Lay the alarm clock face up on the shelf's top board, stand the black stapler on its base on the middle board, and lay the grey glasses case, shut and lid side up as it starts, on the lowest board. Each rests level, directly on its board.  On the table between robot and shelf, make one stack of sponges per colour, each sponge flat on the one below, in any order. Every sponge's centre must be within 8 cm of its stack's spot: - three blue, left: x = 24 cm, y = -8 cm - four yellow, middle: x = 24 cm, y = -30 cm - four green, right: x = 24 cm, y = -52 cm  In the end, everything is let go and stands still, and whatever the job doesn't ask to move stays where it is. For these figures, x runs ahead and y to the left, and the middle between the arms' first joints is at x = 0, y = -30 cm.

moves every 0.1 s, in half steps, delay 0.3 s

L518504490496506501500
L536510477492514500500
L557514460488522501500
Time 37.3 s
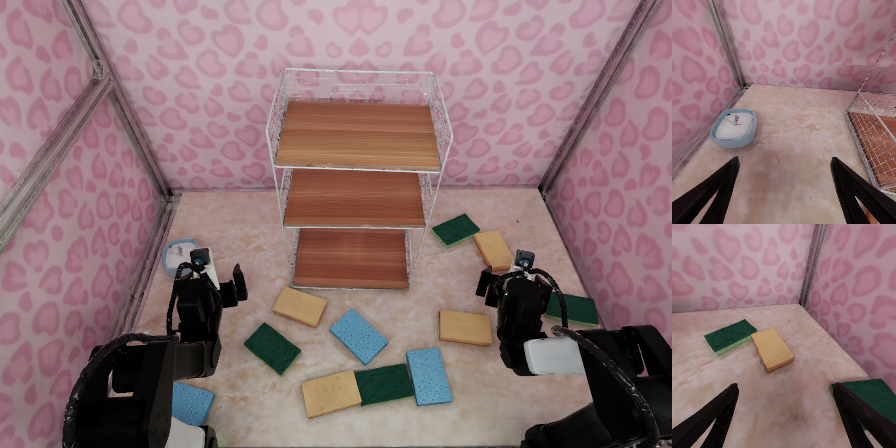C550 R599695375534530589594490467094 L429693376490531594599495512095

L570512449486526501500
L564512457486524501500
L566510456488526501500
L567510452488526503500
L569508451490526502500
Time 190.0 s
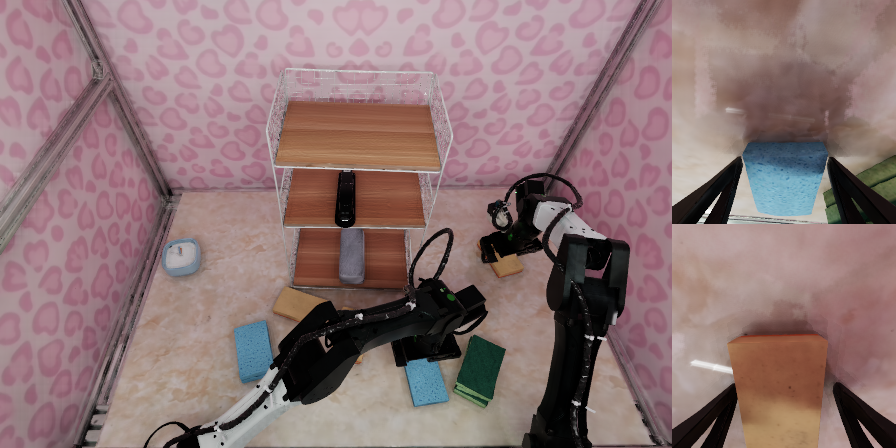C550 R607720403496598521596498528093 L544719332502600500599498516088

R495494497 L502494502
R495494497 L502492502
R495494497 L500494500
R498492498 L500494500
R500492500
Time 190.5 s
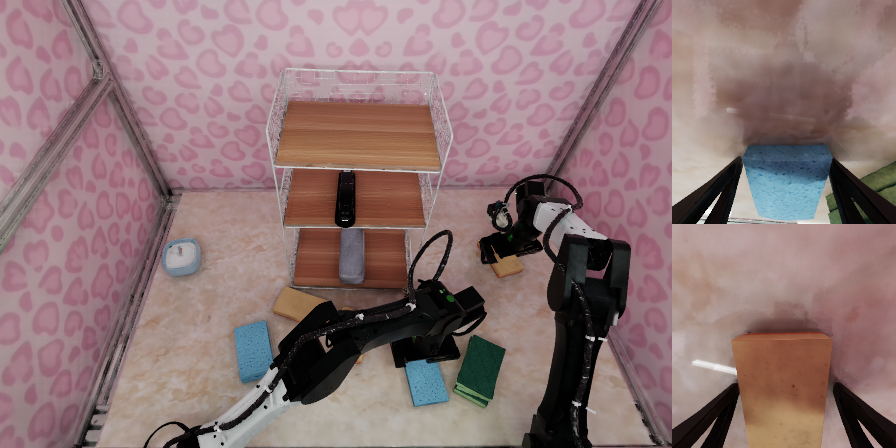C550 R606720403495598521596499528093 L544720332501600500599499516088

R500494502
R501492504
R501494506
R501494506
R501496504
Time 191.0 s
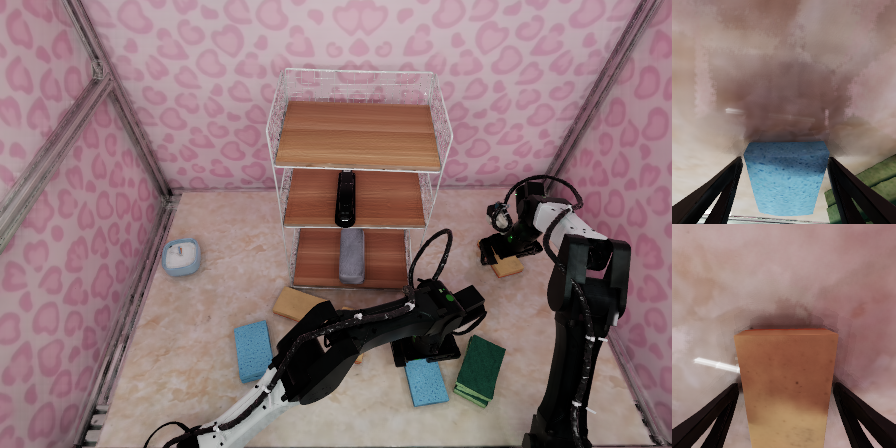C550 R606720402494598519596500528093 L544719332502600500599498516088

R501498504
R501498504
R501498504
R501498504
R501498504
R501498504
R501498504
R501498504502500500460 L500502500500500502460
R501498504502500500460 L500502500500500502460
R501498504500500500460 L500502500500500502460
R500498502500500500460 L500504500500498502460
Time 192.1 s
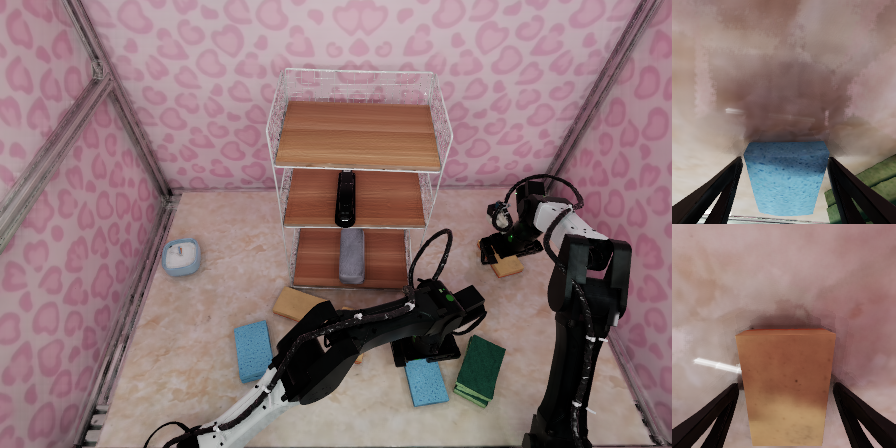C550 R606719402494598520596500528085 L544719332502600500599498516079

R502498502500500500460 L498506500500498502460
R500500500500500500460 L500506500500500502460
L500506500
R497480497 L493488497498500502490
R498460490498504500490 L488474494497500505490
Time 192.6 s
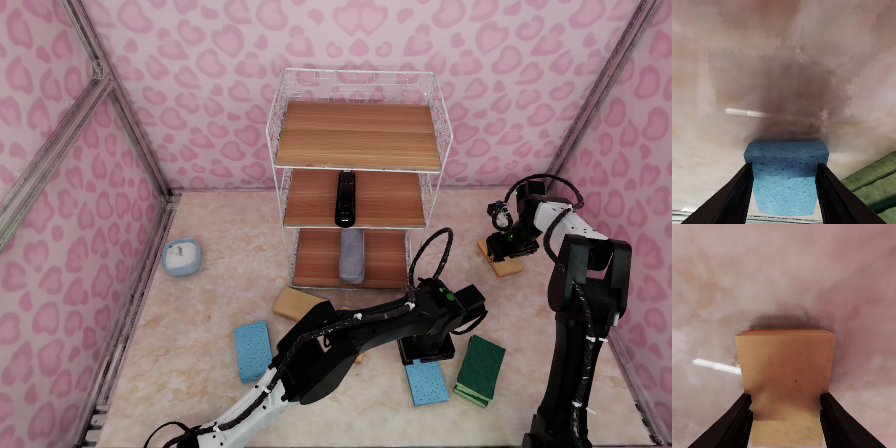C550 R606719402494598520596500528056 L544718332502600500599498516059

R484440477500508500490 L479456499498500502490
R471428464504514499490 L473442506502500498490
R456438444502516500490 L457442510
R444460427496516501490 L445438511
R449486432492516500490 L442446515
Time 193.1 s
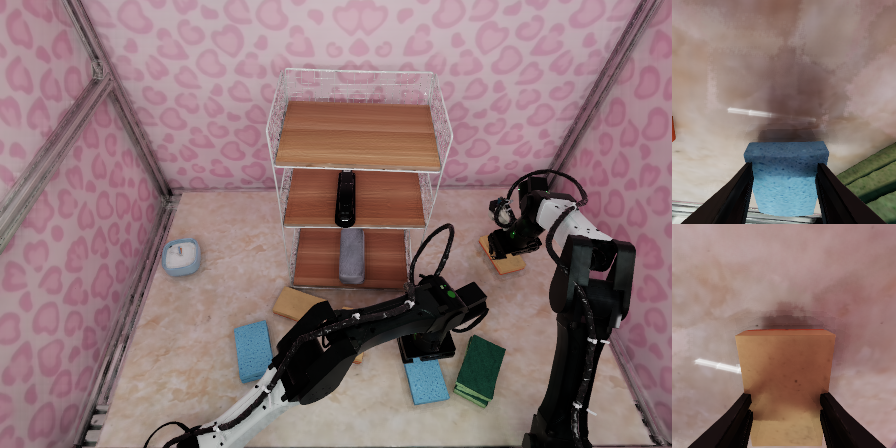C550 R606713401494597522596499527056 L543715332501600500599499516059

R453500431490516500490 L440458518
R457500430492518500490 L440468516502498498490
R462498433493516497490 L447474512
R459490436495518497490 L448472514
R457490436497518497490 L446470514503500495490
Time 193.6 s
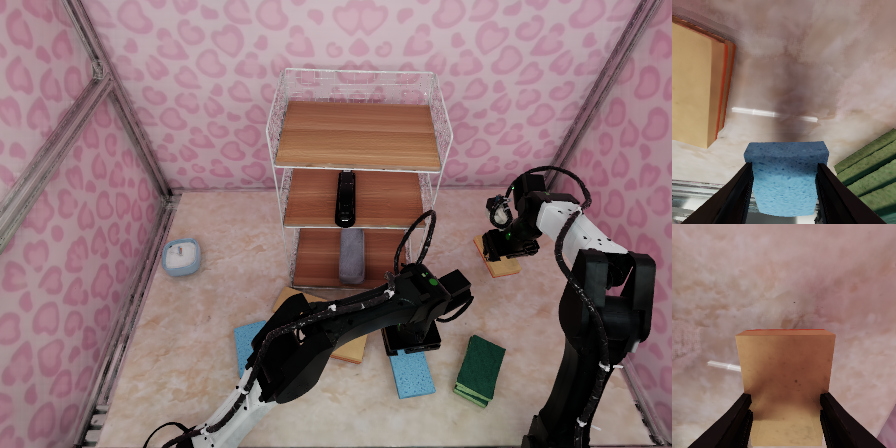C550 R595702390494597523598501521056 L533707333501600500599499516059

R464498443495516497490 L452474513503500495490
R463500437493516497490 L448476514503500495490
R462500435493518497490 L446480514503500495490
R470506439491516496490 L453484511
R466504434491518496490 L452484513503500495490
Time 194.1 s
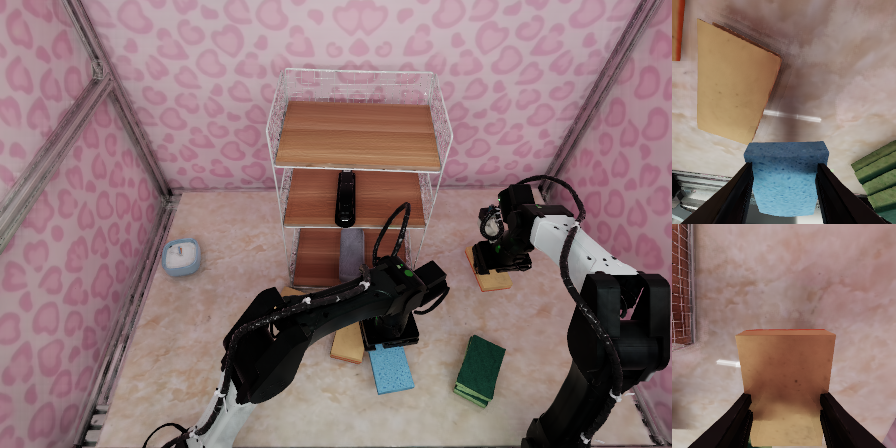C550 R586697378495597523599502515056 L523703334500600500598500518059

R464504430493520495490 L447484512503500493490
R474512438490518494490 L455488508
R469508437493518495490 L451486511503500495490
R468508440493520495490 L451488511503502495490
R459512429492520494490 L440492508
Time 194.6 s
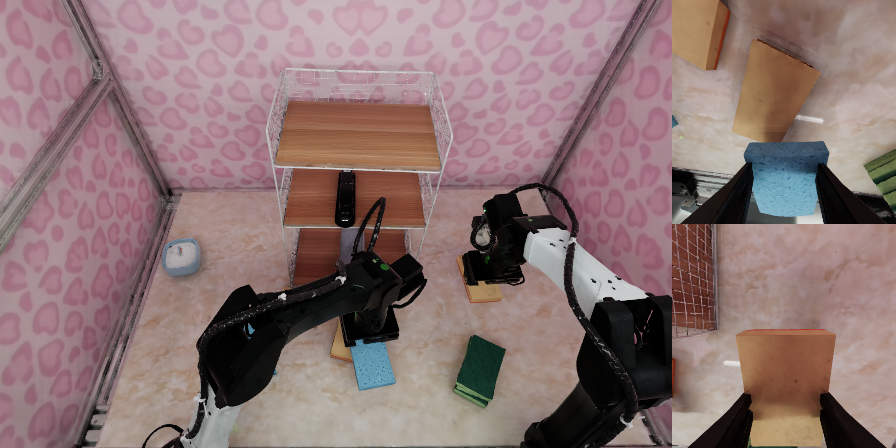C550 R577694368495597523600503509056 L512701335499600499598501519060

R451508429492520494490 L434492509503500495490
R454512435494522493490 L437492510
R457516438492524494490 L441494511503500495490
R458522444492524494490 L443496511
R458524450494524493490 L445498511
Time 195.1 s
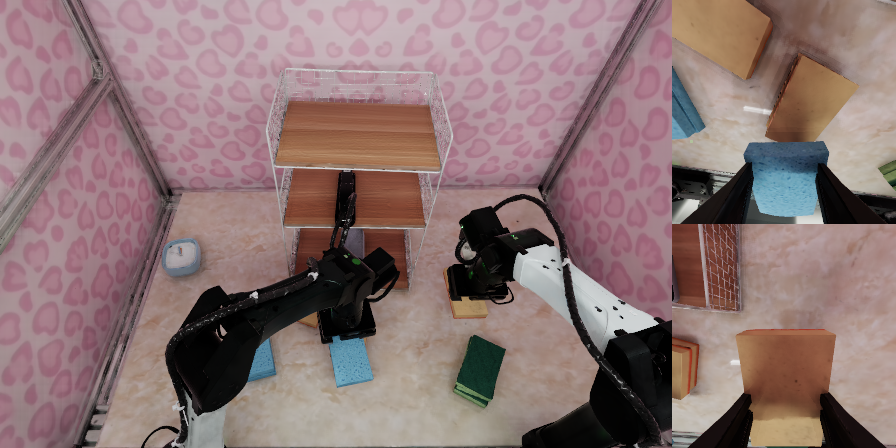C550 R566691357496597524600504504056 L501700337500600499598501521060

R459526454496522491490 L445500509
R460526458496522491490 L445498509503502495490
R461528466496520491490 L446500508
R461530472496520491490 L448500508
R460534478495520489490 L450502507503502497490
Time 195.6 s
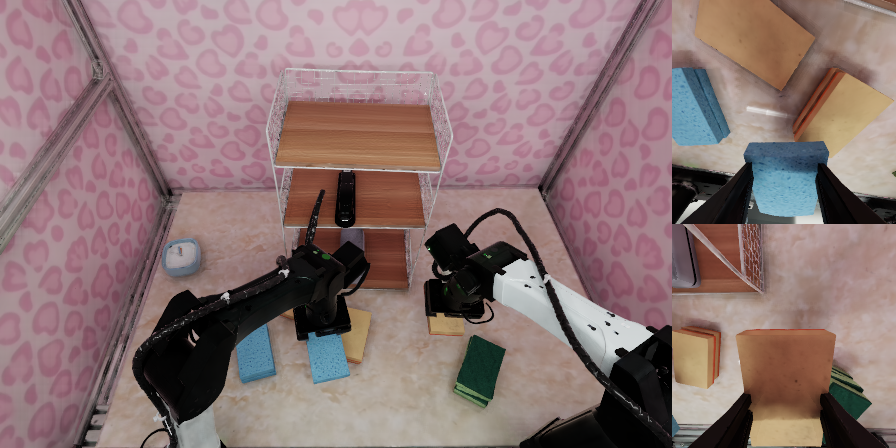C550 R552691348496597523600505497056 L489700338500600499597501522060

R457536483495518489490 L452504507
R457532491497518488490 L453504509
R458528495500518490490 L453504511
R459526501500516490490 L453504511503502497490
R459528501500516490490 L455504508
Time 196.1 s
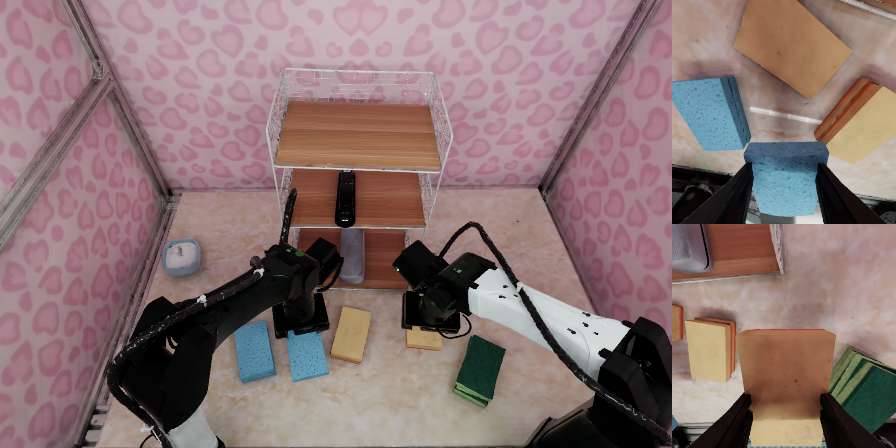C550 R541693342497598521600505492056 L479700339499600499597501523060

R462530505499514488490 L457506508
R464530502499514488490 L457504510503502497490
R466532504499512486490 L457506510
R468532505499512486490 L459506509
R469532507499512486490 L461506509505502497490
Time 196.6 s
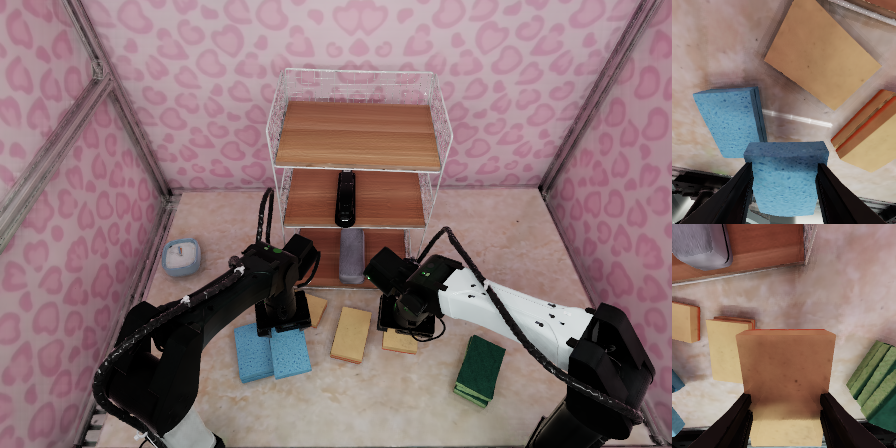C550 R530695342497598521599506487056 L470701341500600498597501524060

R471532507499512486490 L461506509
R473534506499510486490 L463506510
R474534504499510486490 L463506510503502497490
R477536505501510485490 L465508510
R477536505501508485490 L465510510503500497490
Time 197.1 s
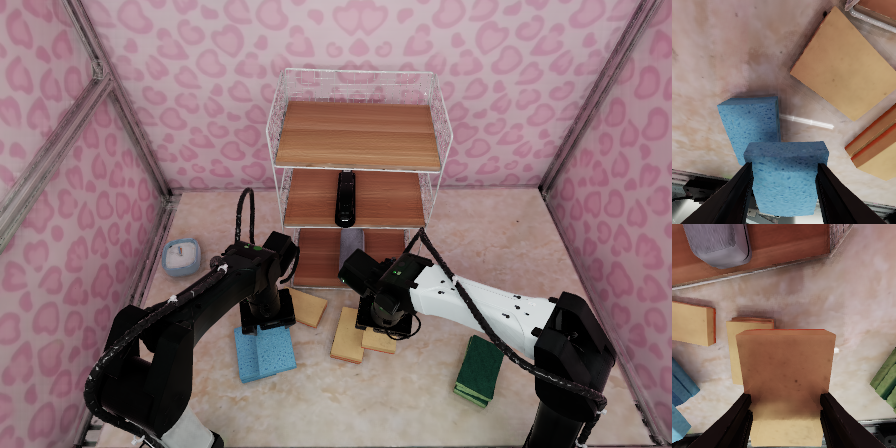C550 R520696343498598520598506483056 L462702343500600499597501525060

R479538507501508485490 L467512508
R479538509501508485490 L469512509
R479540509501508485490 L473514508505502497490
R481542508501508485490 L474516510505502497490
R483544508501506487490 L478520509
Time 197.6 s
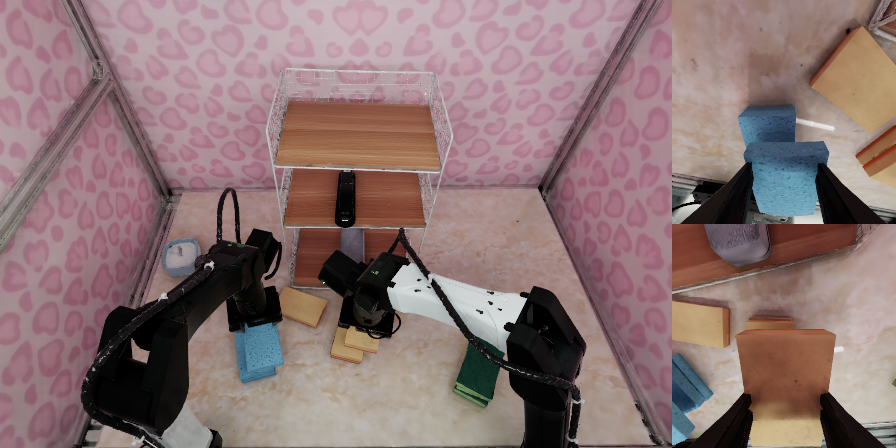C550 R512698344498598520598506480056 L455703345500600499596500527060

R487546507501506487490 L482520510505500497490
R495542505501506487490 L490518509
R497544505501504487490 L493522504
R497546505504504489490 L495524503
R497548507504504489490 L494526501
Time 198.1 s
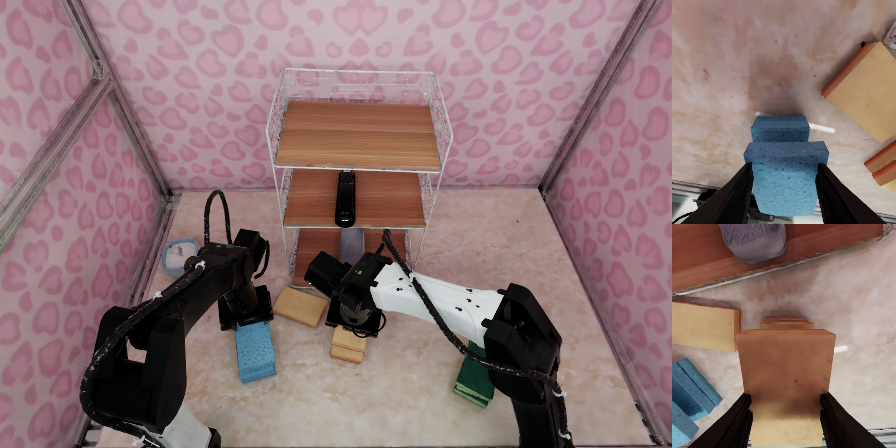C550 R506700345498598520597506478056 L451705346500600500596499527060

R501550504503504487490 L494528499
R509552502501502485490 L495528495498500498490
R514552499500502484490 L494528493
R516550498500502484490 L494526493
R518548498500502484490 L494522493
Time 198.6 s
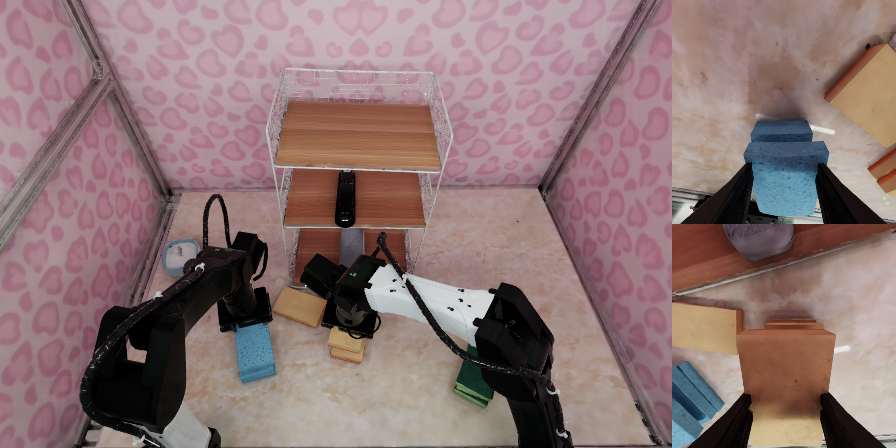C550 R504702346498598520597507477056 L450707347501600502596499527060

R518548498500502484490 L495520497
R519548496500502482490 L497518497
R519548496498502482490 L497516497
R521548495498502482490 L497516497
R519542494498502484490 L497514497
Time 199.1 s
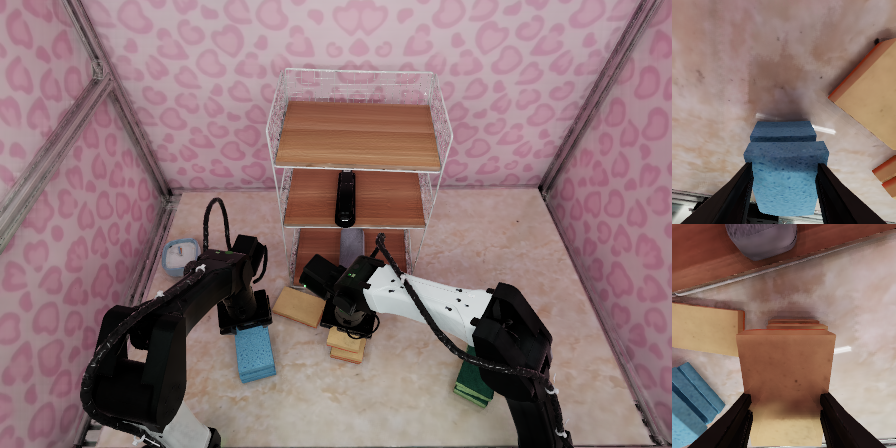C550 R504703346497598521597508477056 L450708346501600501596499527060

R514524497500502490490 L500508498
R504506501 L502504500
R500496502
hold
hold
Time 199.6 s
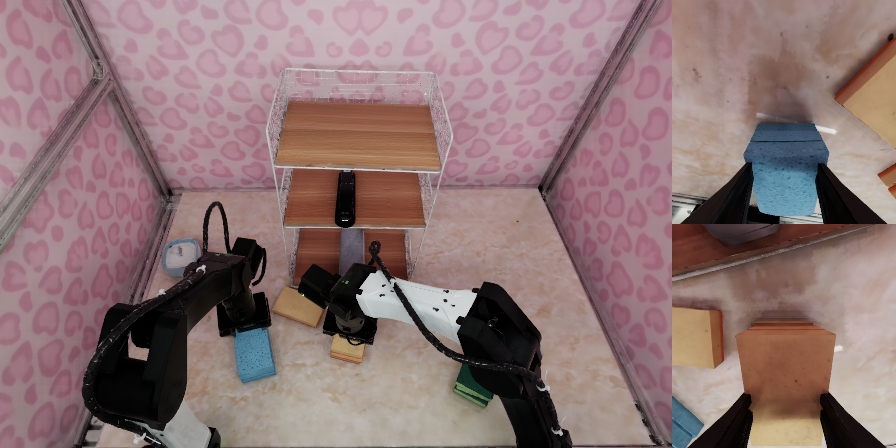C550 R506709345505598520597500477056 L449710346501600500596499527060

hold
R498496500500500502539 L500498500498500500535
R498494500500500502539 L500496498498500500535
R502484500500500500532 L496478501500500502530
R505474497498498498500 L493460504
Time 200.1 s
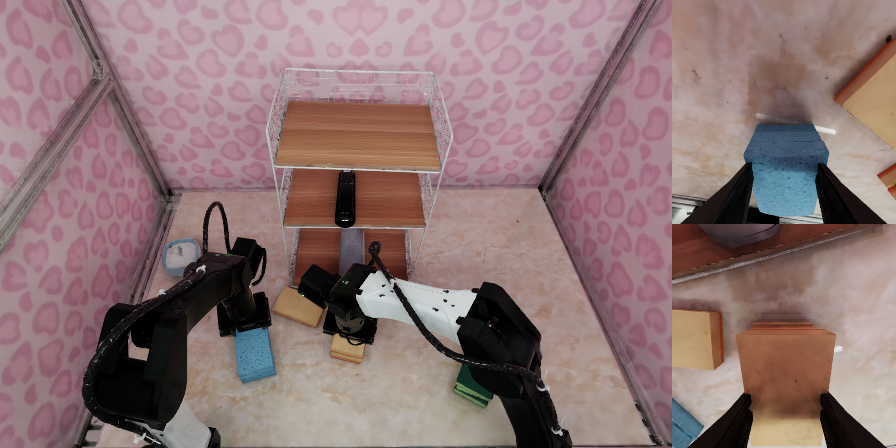C550 R506709345505598520597500476058 L449710346501600501596499527062

R500462500500494498500 L484448528515502505500
R495452503502490502500 L477442550530502505500
R489454507504484501500 L465444563541504507500
R488458509504478501500 L455446572550504511500
R484460510506472501500 L450452577552504513500
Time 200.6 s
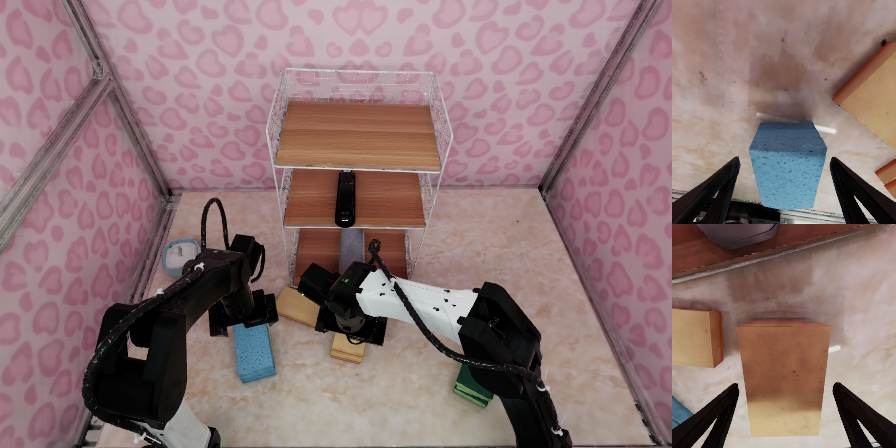C550 R506708345506598520597499476093 L449708347500600501596499527094

R480462513507466503500 L447460572553504515500
R478466513507462503500 L446464570553504515500
R475466516509458502500 L446464570553504515500
R471464519509456504500 L447460572555504514500
R468464520512454506500 L448458576555504514500
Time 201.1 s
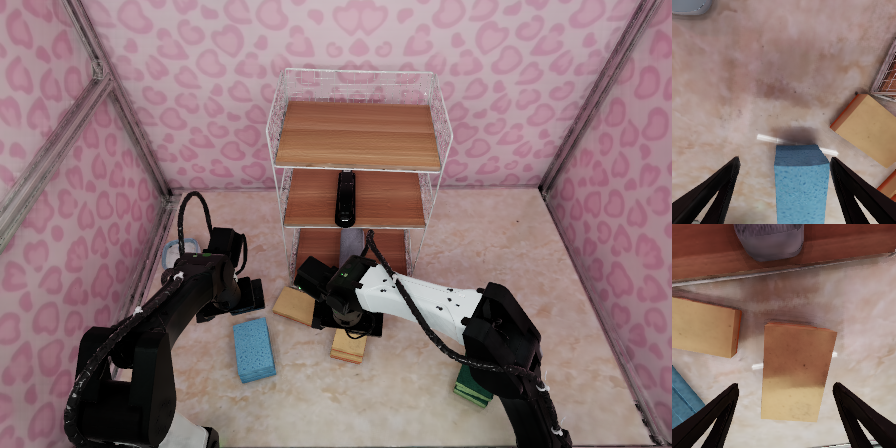C550 R504704347504597522599499488093 L440703356496597524597497525094

R466466522512454508500 L449456573555504514500
R464466523512454508500 L451454573555504514500
R462464523512452509500 L453452570555504514500
R460464523510452510500 L454450570555504514500
R458466524511452512500 L456448568554504512500
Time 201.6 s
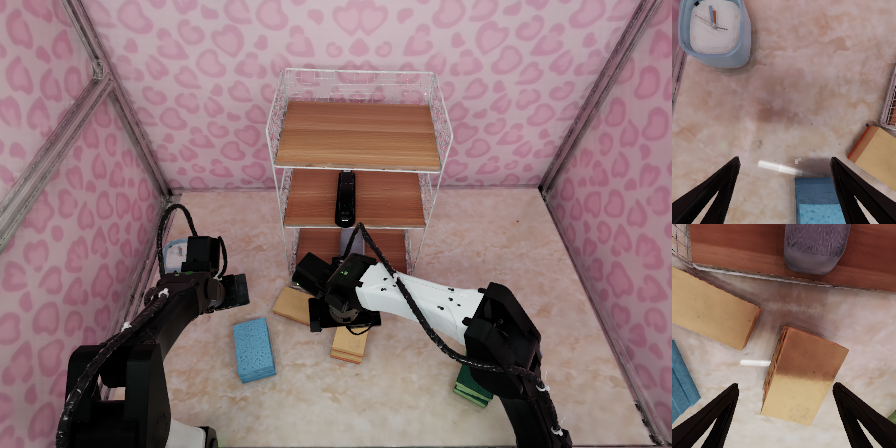C550 R502702349500597525599497512093 L430703364491589545597498524094

R458466524509452512500 L458446567554504512500
R458470522509454514500 L460446567552504513500
R458472522507454515500 L462446566552506513500
R458474522507454515500 L463450564550506511500
R460476523507452515500 L464458559548506512500
